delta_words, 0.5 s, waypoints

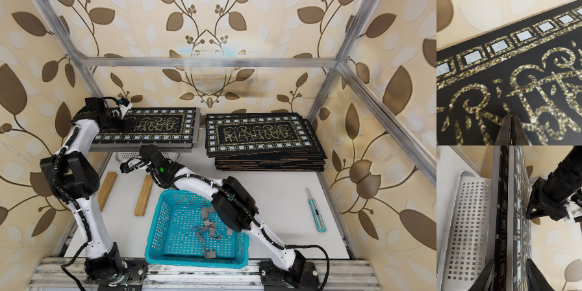R -320 609 473, -63 28 73, -1 -94 35, 33. L -421 609 641, 35 66 66, 88 0 -47, 0. Camera 798, 0 77 64, 100 1 0

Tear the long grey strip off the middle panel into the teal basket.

R down 10 away 1 tipright 1 close 1 L right 3 down 13 near 5 tipnear 2 tipleft 1
